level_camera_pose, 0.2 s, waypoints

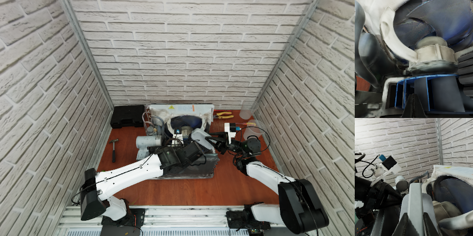R 155 569 382, -95 -16 28, 24 19 95, 16. L 9 617 361, -2 59 80, 100 0 2, 0. Camera 861, 1 75 66, 100 -2 0
R539642346405484528524519595016 L502654340498559580600500502000

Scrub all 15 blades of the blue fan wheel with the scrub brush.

R532641346403484521518519597000 L503656340499561579600501500000
